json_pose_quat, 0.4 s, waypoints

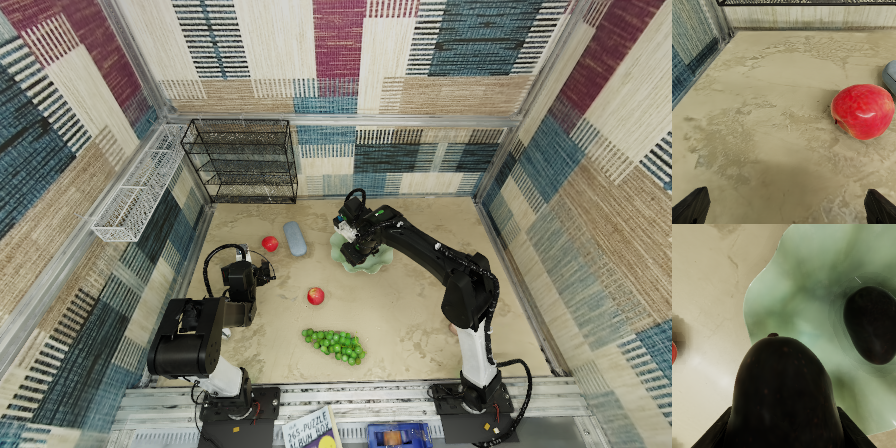R 375 -14 134, 26 15 -96, 63 -78 5, 57. L 384 342 71, 87 23 -43, 21 -97 -10, 93. Camera -113 59 882, 63 -1 -77, -2 -100 0
{"right": {"position": [0.375, -0.014, 0.134], "rotation": [0.027, -0.931, -0.333, -0.147], "gripper": 0.057}, "left": {"position": [0.384, 0.342, 0.071], "rotation": [0.098, -0.844, -0.061, -0.523], "gripper": 0.093}}

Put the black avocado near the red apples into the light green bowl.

{"right": {"position": [0.413, -0.033, 0.100], "rotation": [0.016, -0.906, -0.400, -0.135], "gripper": 0.045}, "left": {"position": [0.384, 0.342, 0.072]}}
